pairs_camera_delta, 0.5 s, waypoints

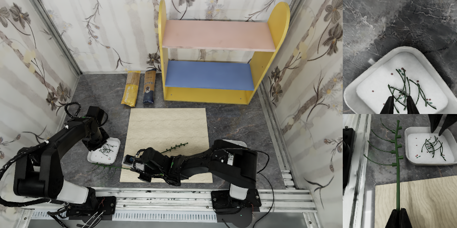R -166 242 835, -80 22 56, 14 -84 53, 4. L -345 148 921, -12 45 88, 73 -56 38, 16. Camera 894, -3 -54 -84

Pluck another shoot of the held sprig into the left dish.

R: position x=+35 y=-75 z=+49 rotation rx=+0.2 ry=+6.4 rz=+10.2 grip=-4 | L: position x=+50 y=-36 z=-55 rotation rx=+6.1 ry=+20.7 rz=+21.0 grip=+1
